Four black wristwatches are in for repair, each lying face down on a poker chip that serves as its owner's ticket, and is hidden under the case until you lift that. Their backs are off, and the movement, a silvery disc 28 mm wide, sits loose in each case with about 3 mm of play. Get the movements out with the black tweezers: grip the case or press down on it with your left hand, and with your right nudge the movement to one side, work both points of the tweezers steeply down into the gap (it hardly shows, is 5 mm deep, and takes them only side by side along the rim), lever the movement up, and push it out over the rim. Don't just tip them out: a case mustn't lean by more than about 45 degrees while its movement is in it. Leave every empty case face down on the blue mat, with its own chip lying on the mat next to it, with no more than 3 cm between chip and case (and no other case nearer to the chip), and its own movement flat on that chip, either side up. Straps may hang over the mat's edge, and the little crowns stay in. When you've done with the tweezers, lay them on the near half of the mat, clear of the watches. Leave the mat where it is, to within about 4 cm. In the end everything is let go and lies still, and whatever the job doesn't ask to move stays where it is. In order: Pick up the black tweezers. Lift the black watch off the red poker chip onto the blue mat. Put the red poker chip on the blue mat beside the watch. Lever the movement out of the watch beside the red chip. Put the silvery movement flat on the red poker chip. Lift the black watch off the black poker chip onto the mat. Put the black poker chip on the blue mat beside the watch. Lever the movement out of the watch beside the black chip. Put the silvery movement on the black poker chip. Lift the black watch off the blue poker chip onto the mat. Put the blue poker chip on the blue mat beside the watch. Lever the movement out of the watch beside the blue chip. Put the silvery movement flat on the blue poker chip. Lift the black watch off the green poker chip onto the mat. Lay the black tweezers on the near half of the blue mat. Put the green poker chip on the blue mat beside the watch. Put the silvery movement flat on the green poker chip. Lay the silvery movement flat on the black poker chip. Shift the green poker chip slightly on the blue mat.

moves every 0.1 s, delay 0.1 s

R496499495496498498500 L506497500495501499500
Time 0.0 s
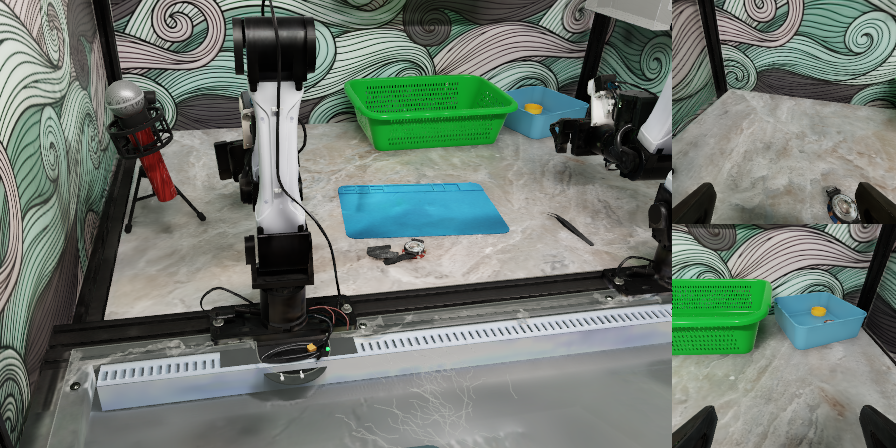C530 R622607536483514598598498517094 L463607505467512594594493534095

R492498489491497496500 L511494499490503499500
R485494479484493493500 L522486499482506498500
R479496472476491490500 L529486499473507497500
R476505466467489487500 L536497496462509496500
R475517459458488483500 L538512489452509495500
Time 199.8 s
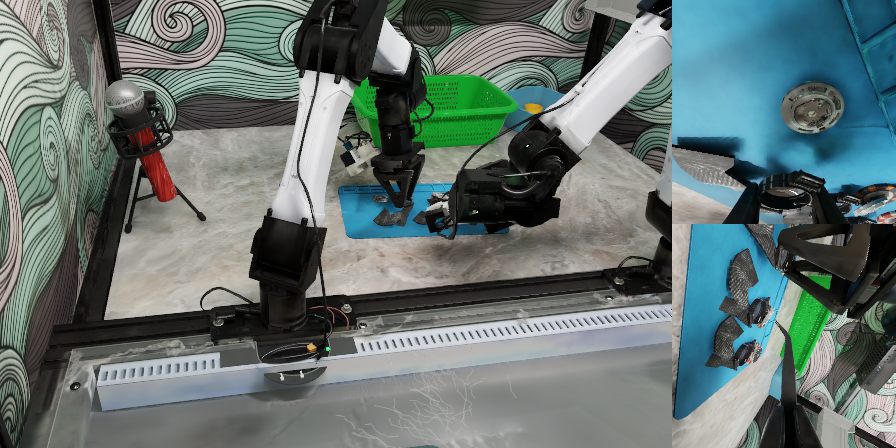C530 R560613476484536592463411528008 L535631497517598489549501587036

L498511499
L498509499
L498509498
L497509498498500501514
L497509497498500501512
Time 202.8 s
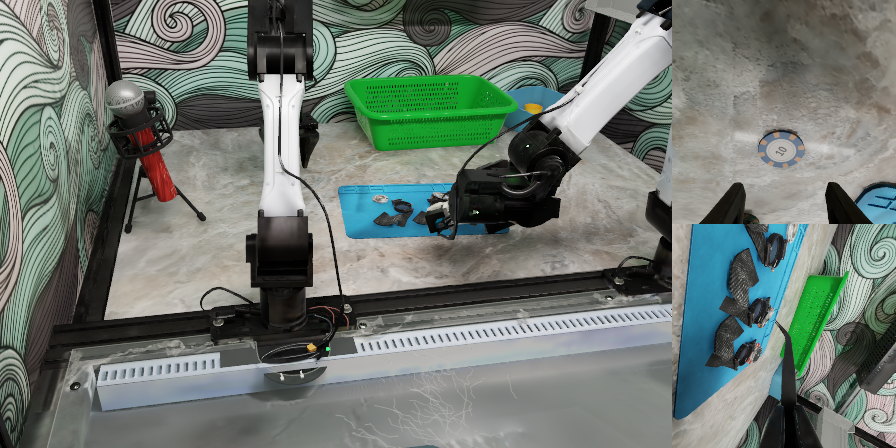C530 R561613476485536592463412528008 L480627521502600497593499537055

L498495504501502502500
L498496503
L499498501
hold
hold
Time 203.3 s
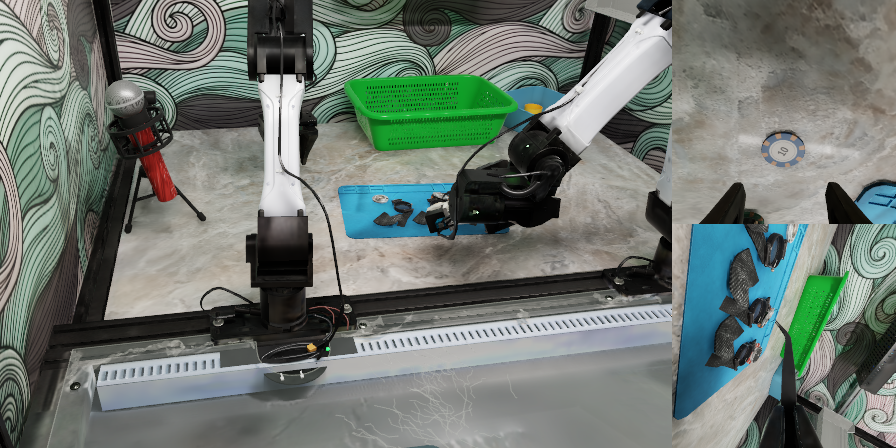C530 R561613476485536592463412528008 L479625522500600498594501535055

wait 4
L500507500
L500514499
L500524498
L499532496
L499530499
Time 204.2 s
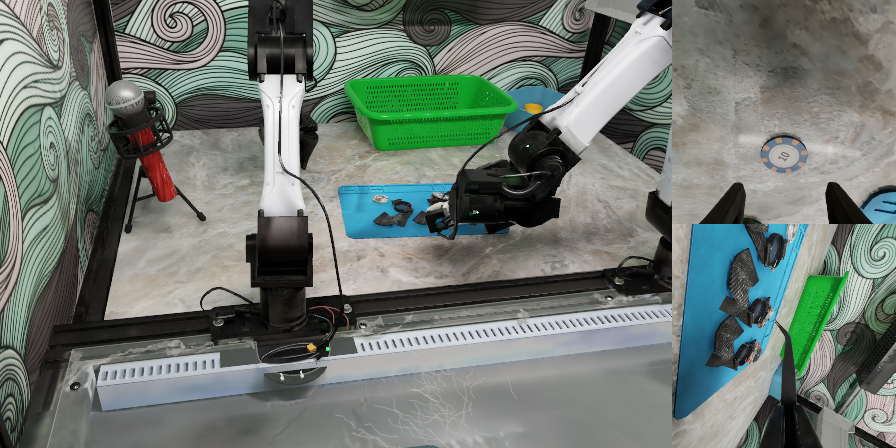C530 R561613476485536592463412528008 L480630520500600497594501535055

L499525502
L499515504
L499509503
L499505502
L499505500
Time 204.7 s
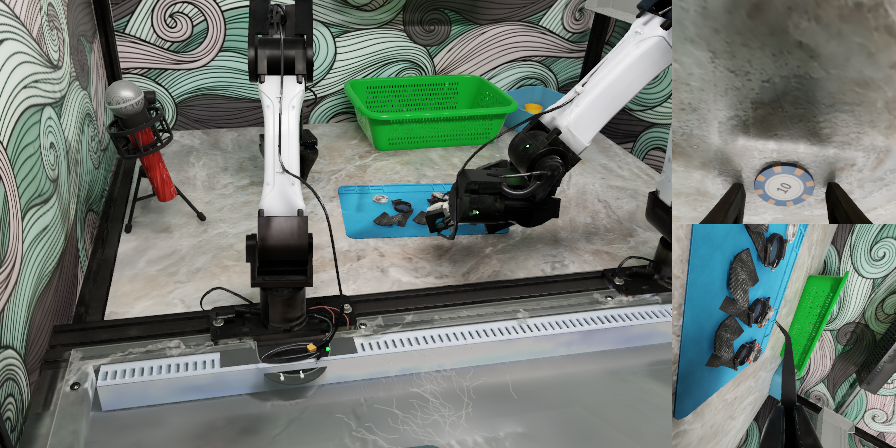C530 R561613476485536592463412528008 L480635521500600498594501535055

L499505498
L499505498
L499504498
hold
hold
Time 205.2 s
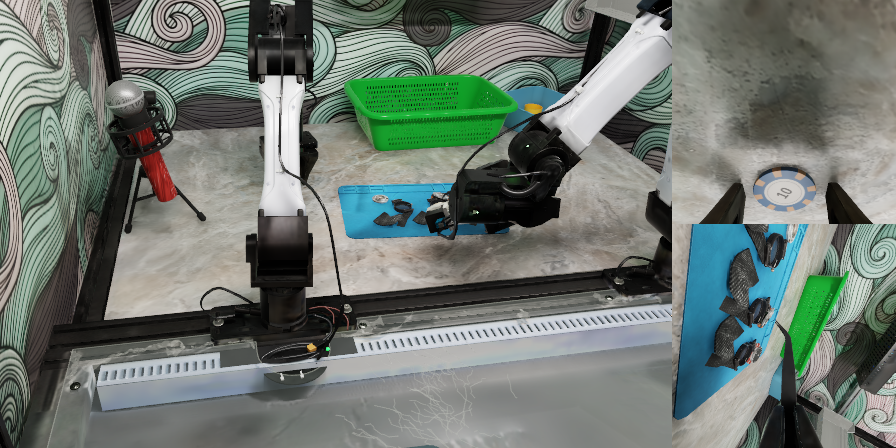C530 R561613476485536592463412528008 L480636521500600498594501535055

hold
L499501499500499500495
L499501499500499500495
L499501499500499500492
L499501498500500501492
L499501498500500501492
L499501498500500501492
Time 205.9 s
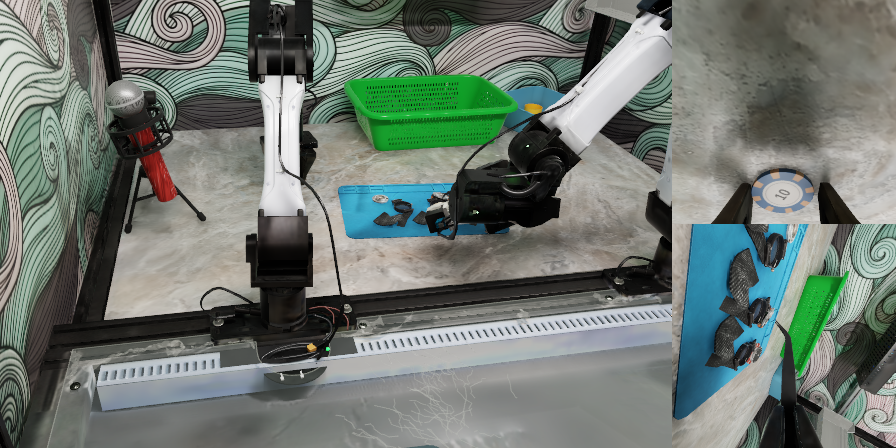C530 R561613476485536592463412528008 L480636521500600499594500535043

L499501498499500500492
L499501498499500500492
L499501498499500500492
L500501498499500500495
L500501498499500500495
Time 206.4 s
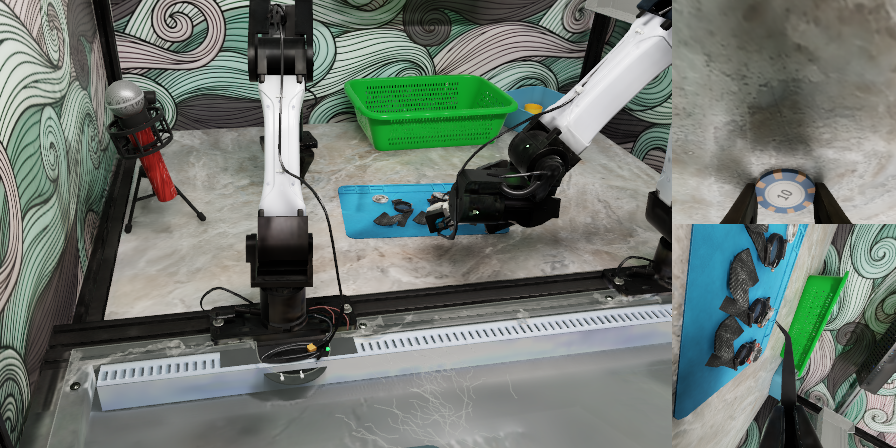C530 R561613476485536592463412528008 L480636521500600499594500535038

L500501498499500500506
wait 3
L500496499
L500491499
L500487499
L500482500
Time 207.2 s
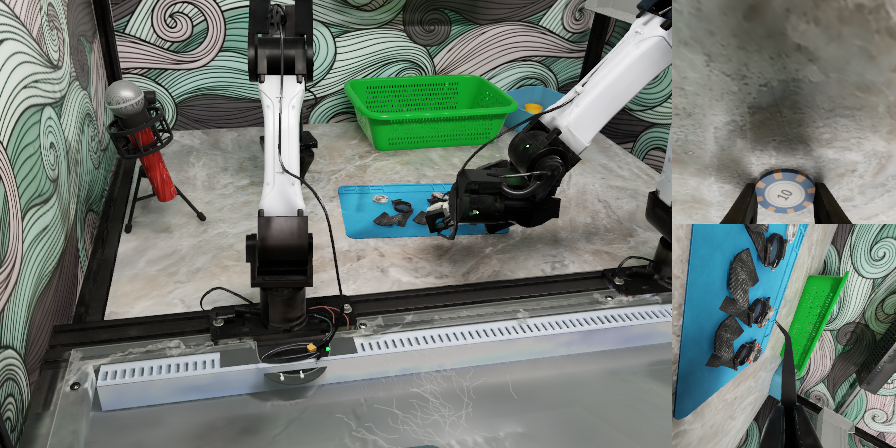C530 R561613476485536592463412528008 L480636521500600498594501535038

L501473500
L503465504
L520463502503502500500
L537463498503504500500
L559468493503506499500
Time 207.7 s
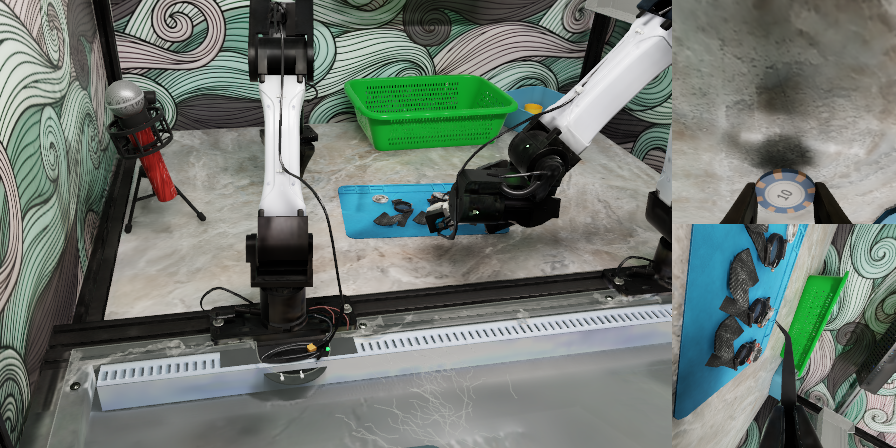C530 R561613476485536592463412528008 L483632519499600494594503533038

L572470491505507499500
L574475489505506499500
L572479487504505498500
L570482489504504498500
L570482489504504498500
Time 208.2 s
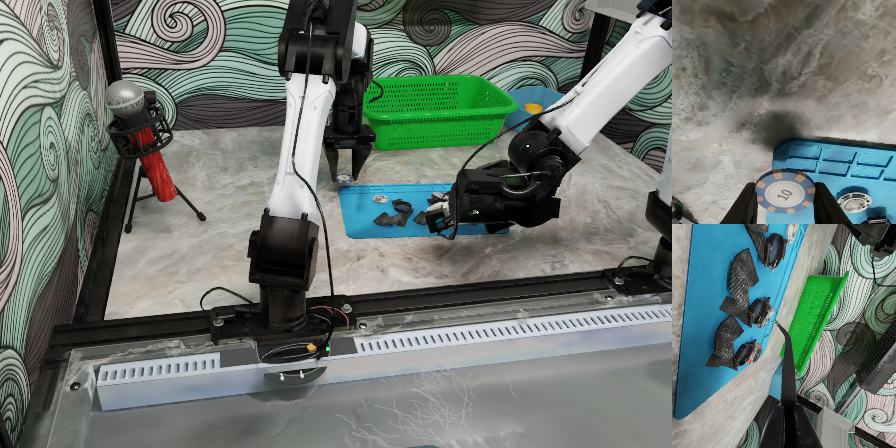C530 R561613476484536592463412528008 L512629513497600495598504519038

L570483490504504498500
L570484493504504497500
L553497497503503497500
L535513498501502498500
L516513499
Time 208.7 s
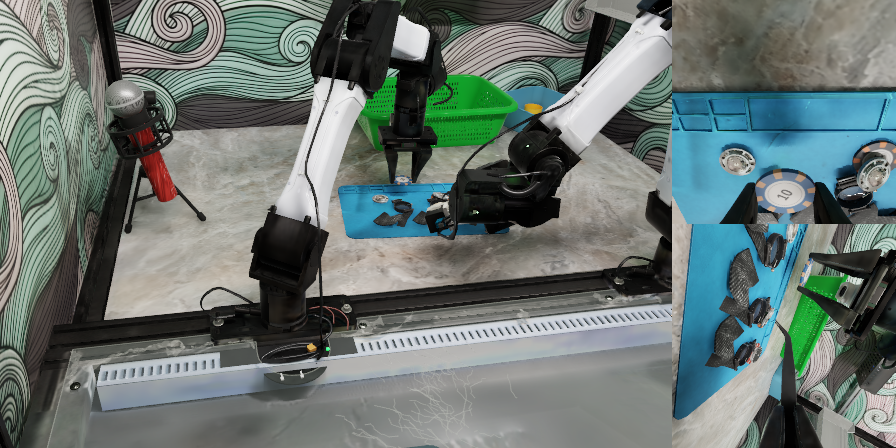C530 R561613476484536592463412528008 L537628508497600498600503508038

L507506504
L505499505502498498500
L505495506502498497500
L505495505502499498500
L505495505502499498500
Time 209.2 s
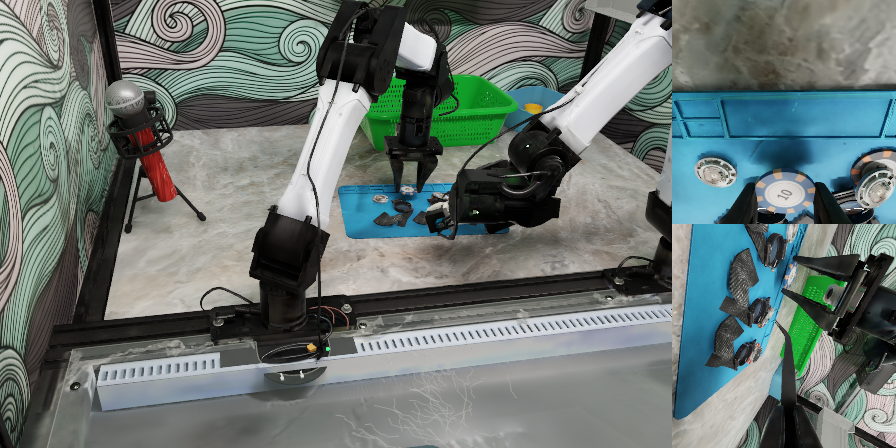C530 R561613476484536592463412528008 L537631508497600497600503508038

L505495505
L504495505
L504496504
L503497503
L502498501
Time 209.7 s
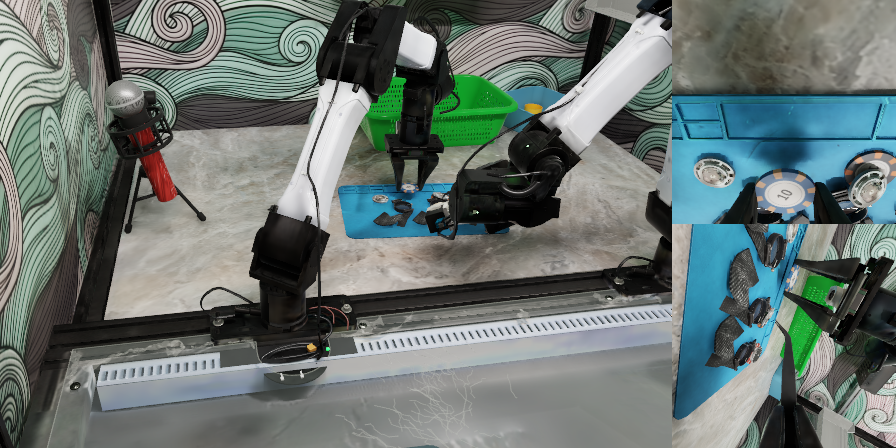C530 R561613476484536592463412528008 L538630509498600499600502509038

hold
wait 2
L499506498
L498512497
L498517496
L497519495
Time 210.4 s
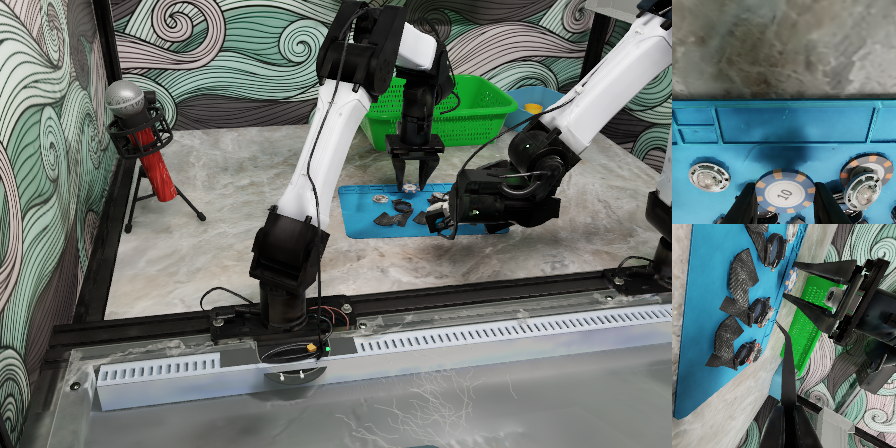C530 R561613476484536592463412528008 L538632509499600499600501509038

L498513497
L499509498
L499507497
L498507496
L497507495498500501514
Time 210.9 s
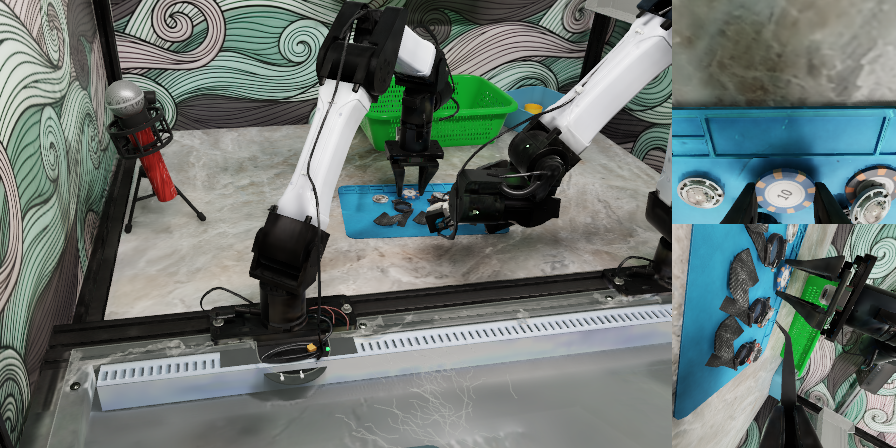C530 R561613476484536592463412528008 L539634509500600501600500509038

L496507494497500501510
L497506494497500501505
L498504496
L499503498
L499502498
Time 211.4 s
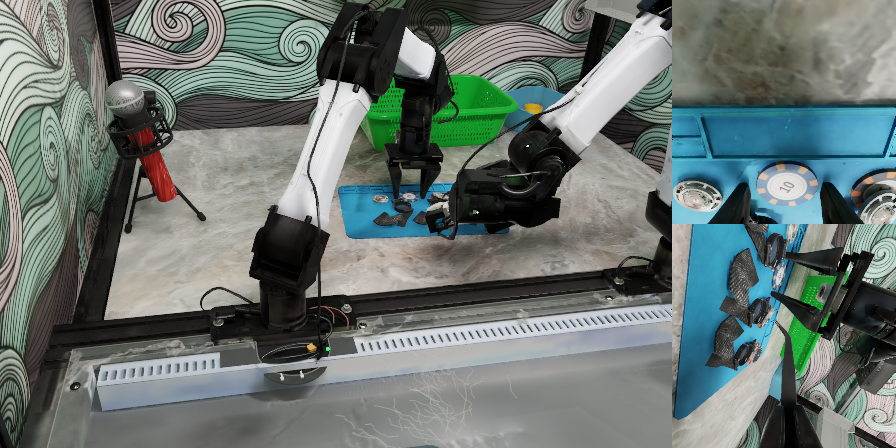C530 R561613476484536592463412528008 L538635508499600499600501509048

hold
L499495499
L499490500
L500485500
L500480501
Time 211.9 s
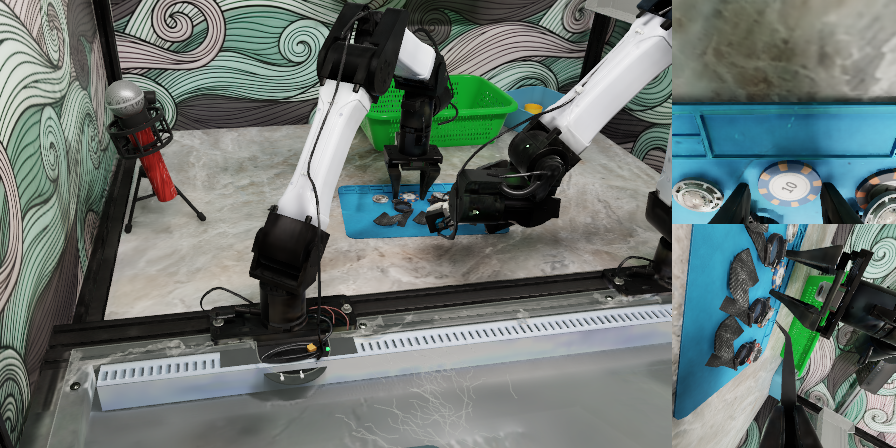C530 R561613476484536592463412528008 L538635507498600497600502509048

L500473503502498499500
L498469502502497499500
L483470499502492499500
L468468498502488499500
L458472497503485499500
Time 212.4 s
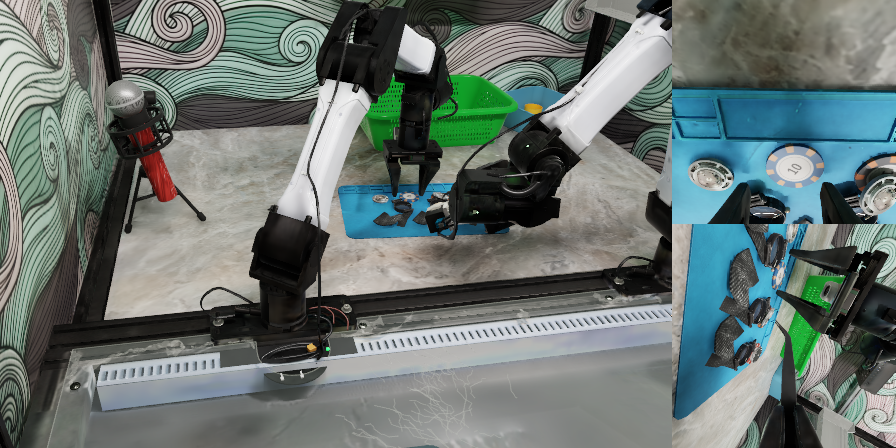C530 R561613476484536592463412528008 L535631507498600496599503514048

L455477497504486499500
L472482499504491499500
L489485503505496499500
L500485507506498498500
L503486505505499498500
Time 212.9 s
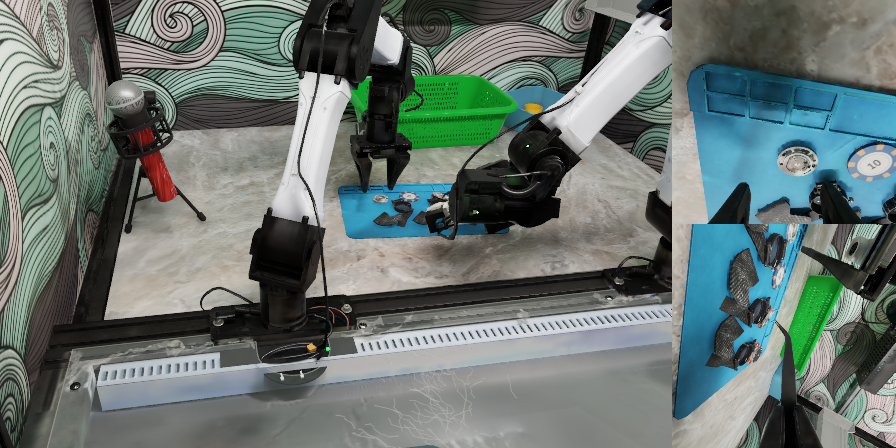C530 R561613476484536592463412528008 L523629505498600494596504526048

L502485505505499499500
L502485504505500499500
L502486504505500499500
L502489503504500499500
L501495502
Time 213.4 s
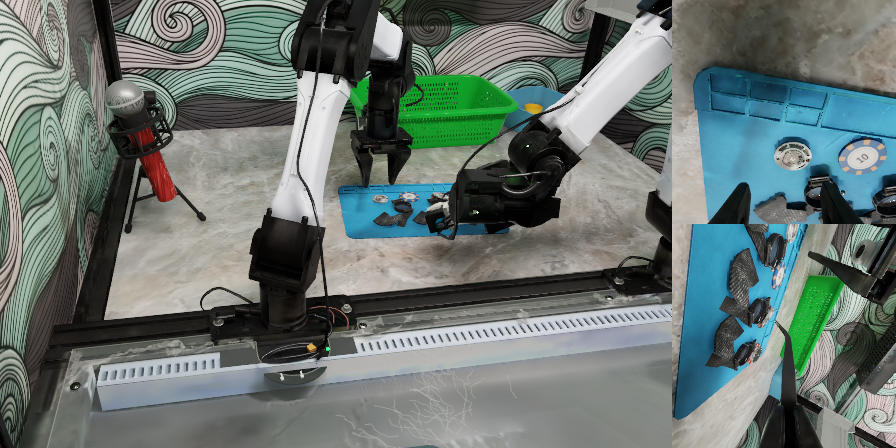C530 R561613476484536592463412528008 L523625506500600498596501527048

hold
L499503500
L499502500
L499502500
L499502500
L499502500
L500502499
L500502499
L500502499
L500502499
L500502499
L500502500
L500502499
L500502500
L500502500
L500502500
L501509499
L502516498
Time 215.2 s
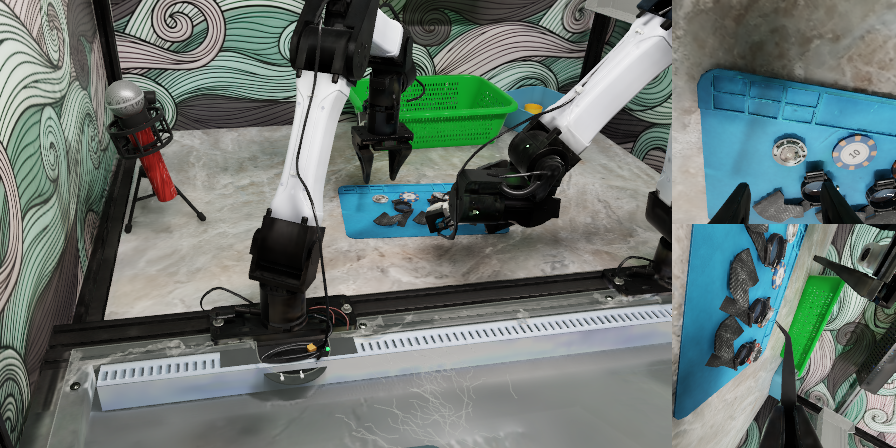C530 R561613476484536592463412528008 L523625506500600500596501527048

L503525497
L504530499
L503527502
L502522504
L502512505
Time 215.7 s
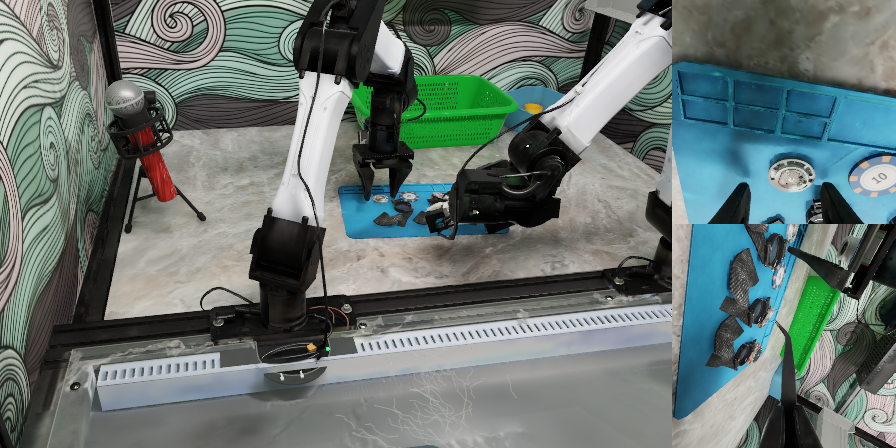C530 R561613476484536592463412528008 L524635504499600497596502527048

L502506505
L501503504
L500503502
L500503501
L500503500
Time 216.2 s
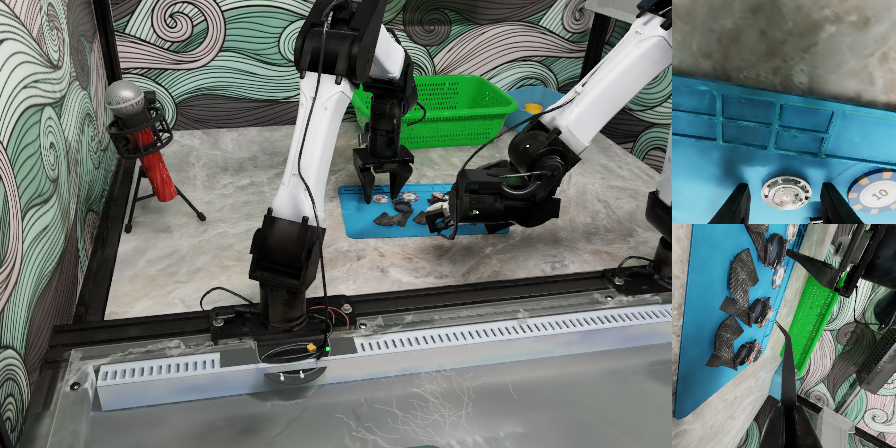C530 R561613476484536592463412528008 L525635506500600499596501527048

L499503500
L499502500
L499502499
L499502499
L499502499
L499502499
L499502499
L499502499
L499502499
L499502499
L499502499
L500502499
L499502499
L499502499499500500495
L500502499499500500495
L499502499499500501492
L500502499499500501492
L499502499499500501492
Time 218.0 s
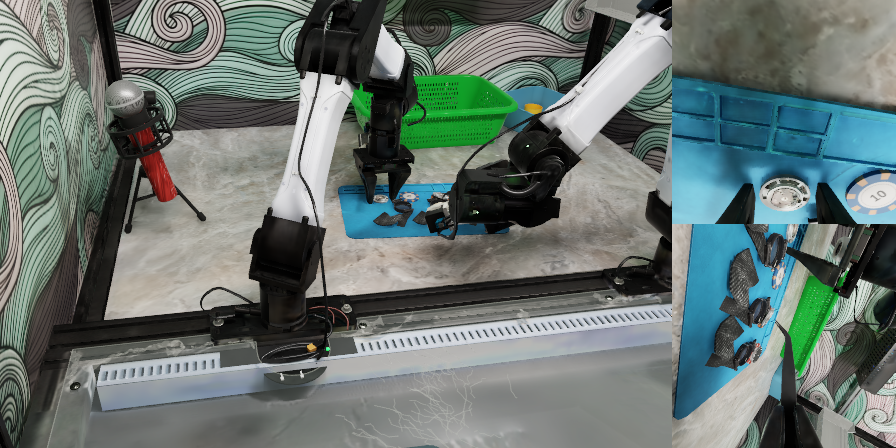C530 R561613476484536592463412528008 L525636506500600500596500527038

L499502499499501501492
L499502499499501501492
L499502499499501501492
L499502498499501501492
L499502498499501501492
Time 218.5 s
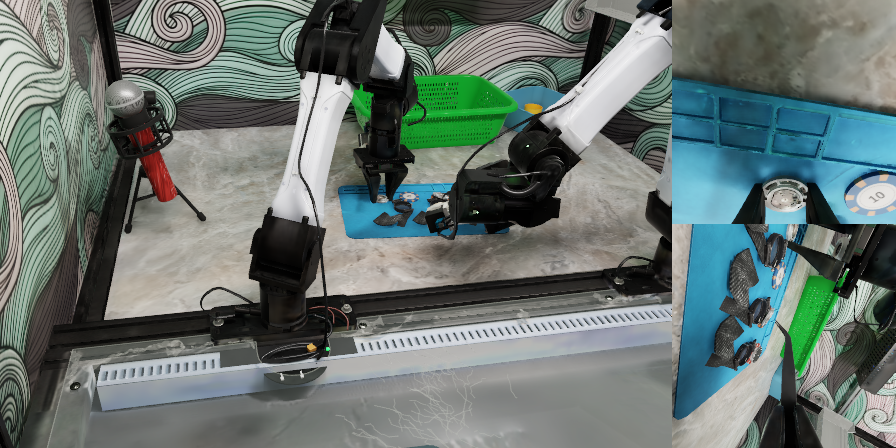C530 R561613476484536592463412528008 L525636506500600500596500527027

L499502498499501501495
L498502498499500501495
L498502498499500501506
L498502498
L499502498
L499502498
L499502498
L498502498
L498502498
L498502498
L499498498
L499494498
L499490499
L499486499
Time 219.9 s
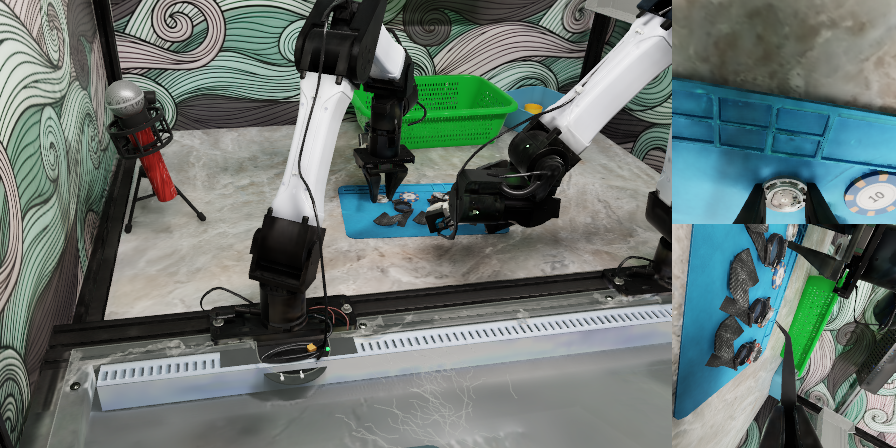C530 R561613476484536592463412528008 L525636506500600499596500527027

L499482499
L499478499
L505475501
L513473506
L526476510503501498500
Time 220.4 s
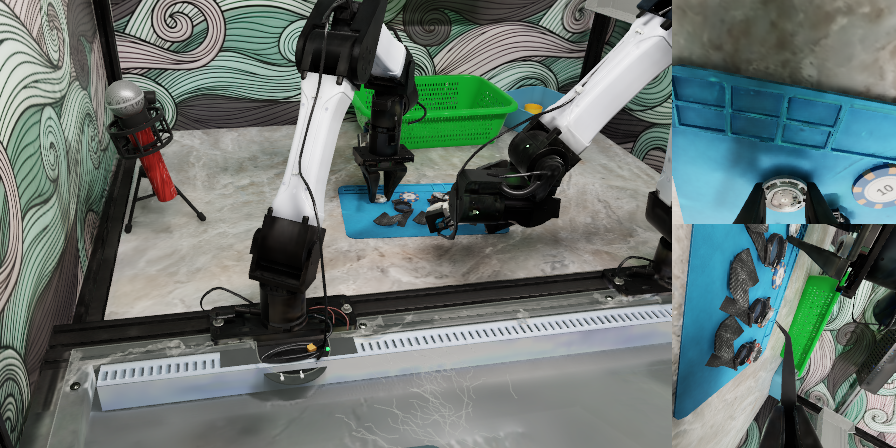C530 R561613476484536592463412528008 L525633505497600496596504528027

L535481510503501498500
L538486509
L537487508
L524485506
L513482504502499498500
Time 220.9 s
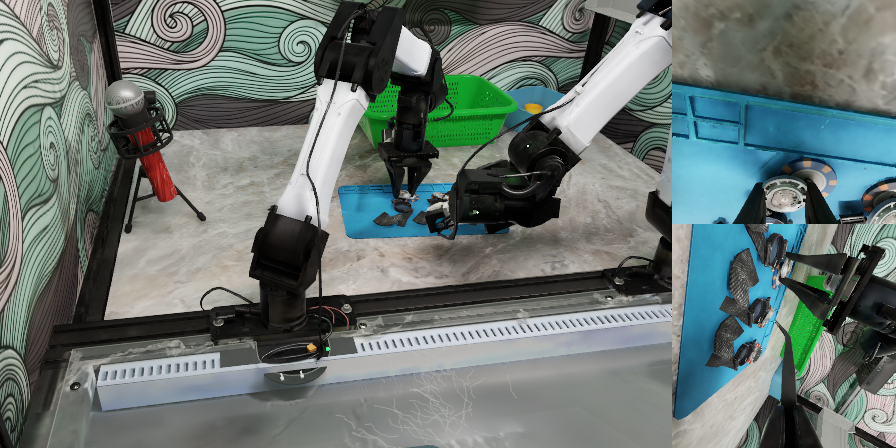C530 R561613476484536592463412528008 L538634509497600497597503525027

L505481502502499498500
L504481503502499498500
L504481504503499497500
L504482505503499497500
L503484504502500497500
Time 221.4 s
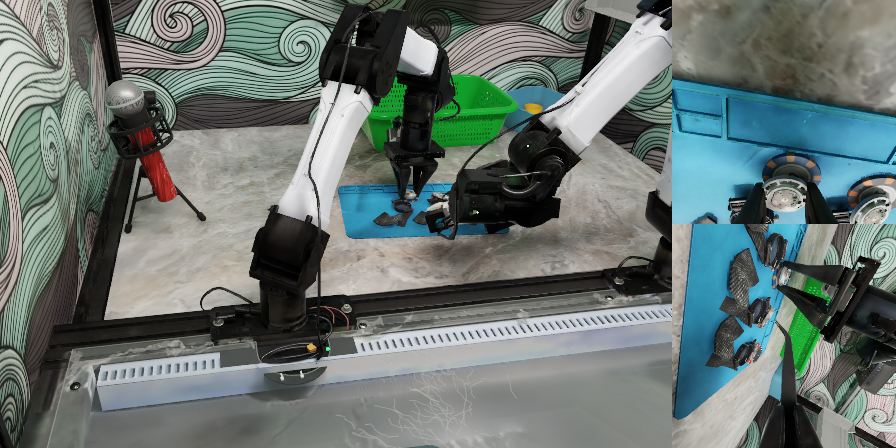C530 R561613476484536592463412528008 L538633508497600497596504527027

L503486503502500498500
L503488502
L502492500
L501493500
L501493501
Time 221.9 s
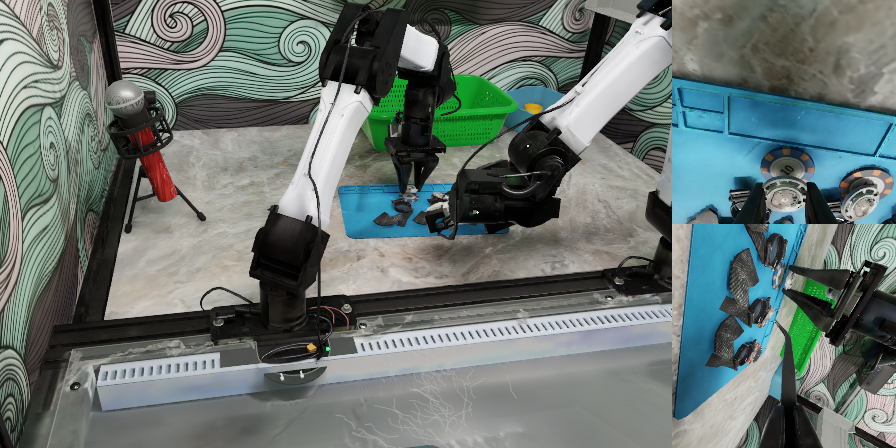C530 R561613476484536592463412528008 L539631509498600497596503527027

L501494501
L501497500
hold
hold
hold
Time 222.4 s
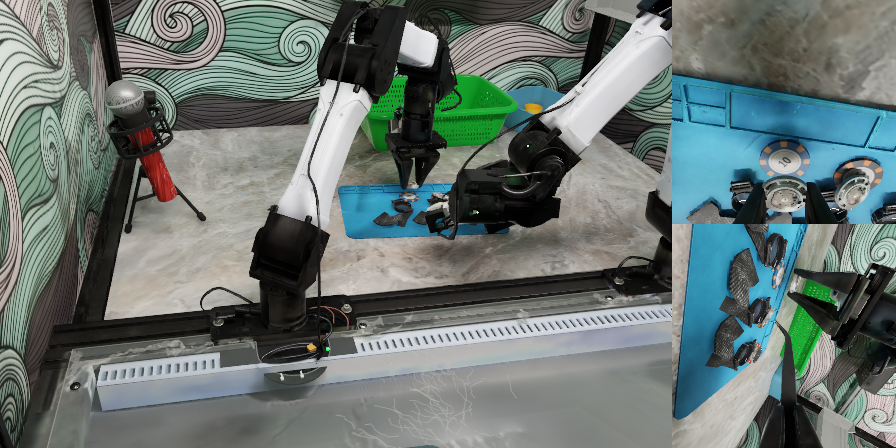C530 R561613476484536592463412528008 L539629509499600498596502527027

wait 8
L499507500
L499513500
L499518499
L500519500
L501514502
L501510503
L501508502
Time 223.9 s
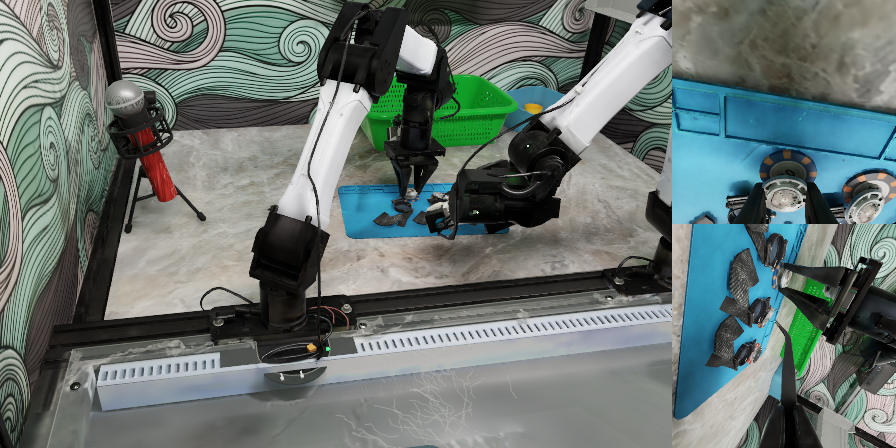C530 R561613476484536592463412528008 L539633509499600499596501527027

L500508500
L500508499500500500514
L499508499499500500511
L499506500499500500506
L500503501
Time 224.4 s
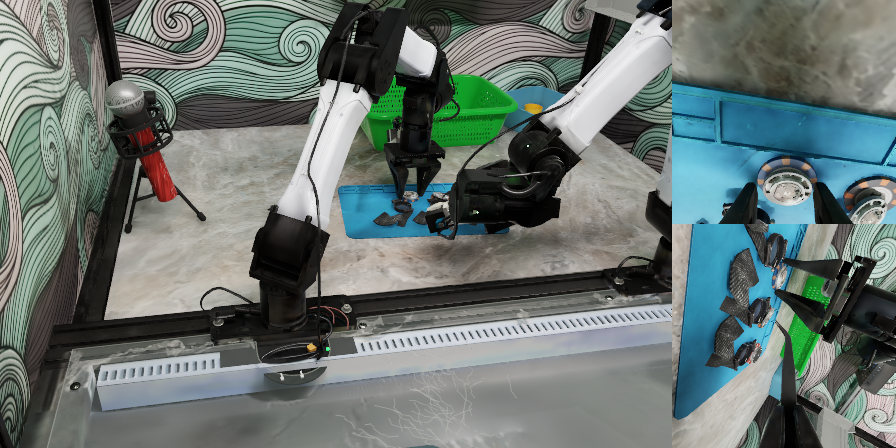C530 R561613476484536592463412528008 L539634508499600499596501527038

L500503501
L500503501
L500497500
L500491500
L499486500
L499481500
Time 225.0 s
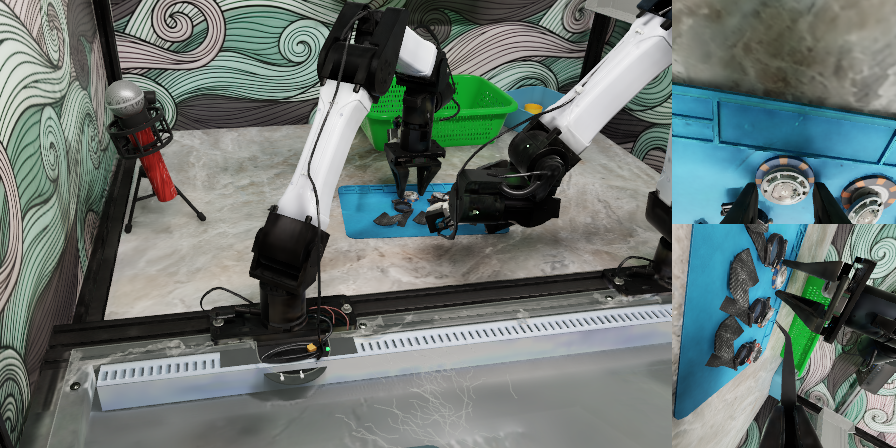C530 R561613476484536592463412528008 L539633509500600499596501527038

L493477497499493500500
L488473495498487499500
L475470490497476497514
L465464488498468496514
L454469484499461495508
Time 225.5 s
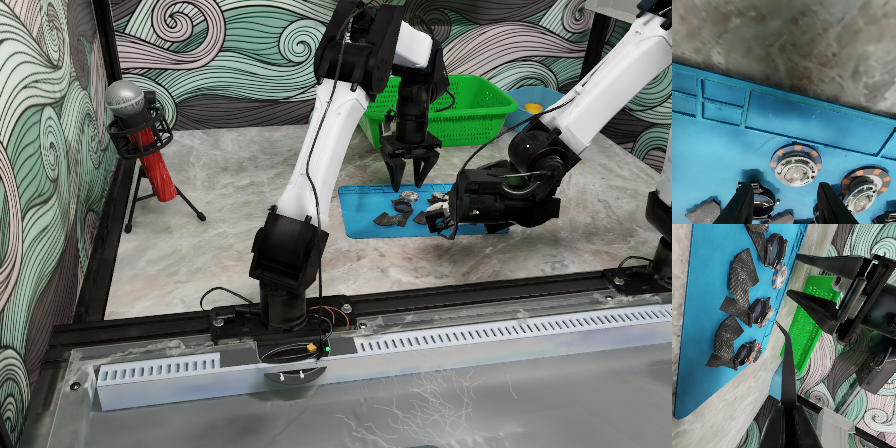C530 R561613476484536592463412529008 L534627508502600497590500543051

L448479480498458495500
L447490479497457494500
L449496483498457494500
L451496486499458494500
L451495487500458494500
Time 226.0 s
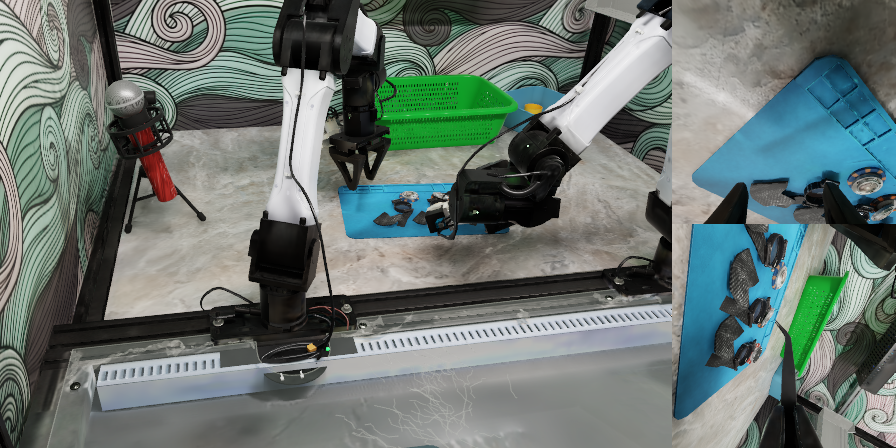C530 R561613476484536592463412529008 L511624500509599493555501584052

L451495487501458494500
L450495487501458494500
L451496487500458494500
L452497487500459494500
L459497488500464495500
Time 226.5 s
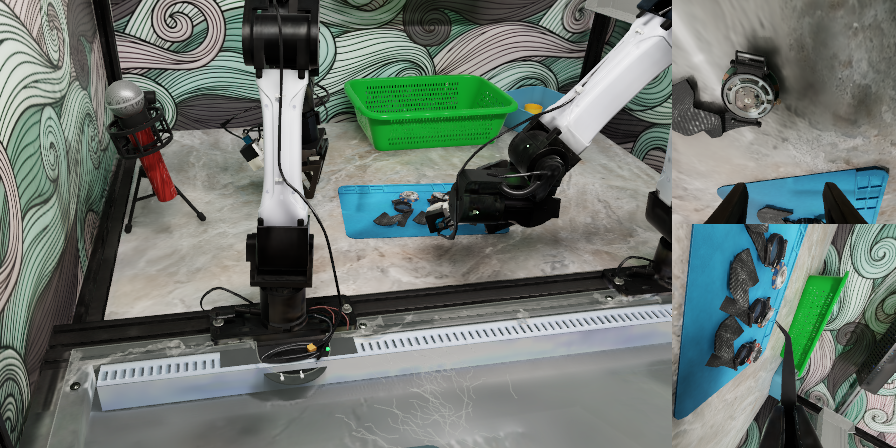C530 R561613476484536592463412529008 L488625494517599499502501600052

L466497488500470496500
L482495494501481497500
L494495497501490498500
L501494499501496499500
L503494498
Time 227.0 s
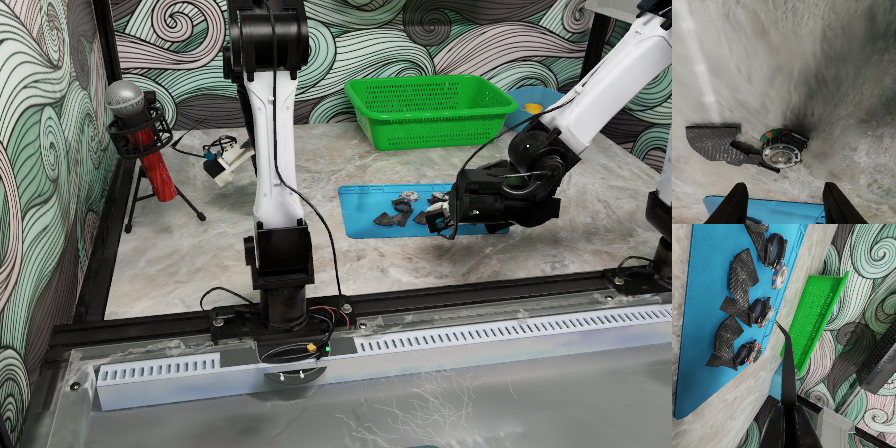C530 R561613476484536592463412529008 L479625492519598503476502597052

L503495498
L502495498
L502495498
L502497497
L502499497
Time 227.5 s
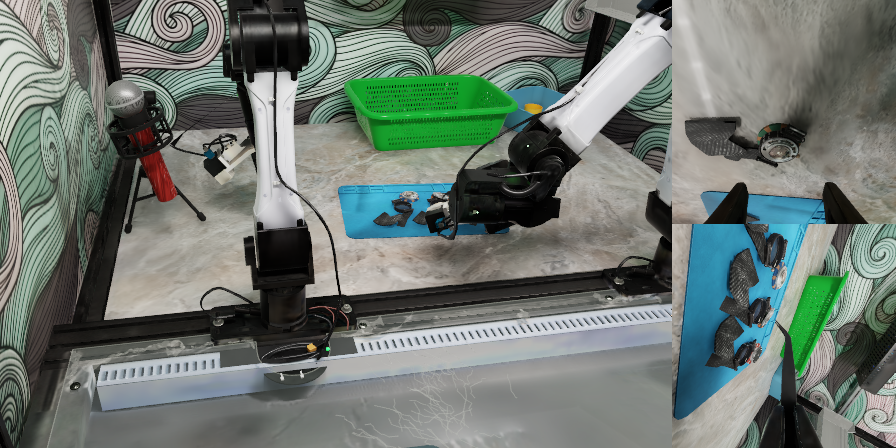C530 R561613476484536592463412529008 L479624492519598505475500597052

L502501497
L501501497
L501501498
L500501498
hold
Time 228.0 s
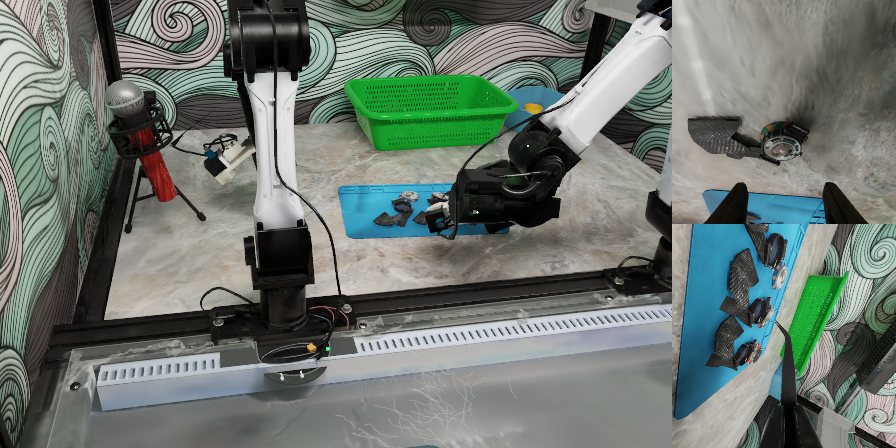C530 R561613476484536592463412529008 L479624492520598504475501597052

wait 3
L502510500
L503519499
L503524501
L501523505
L499518509
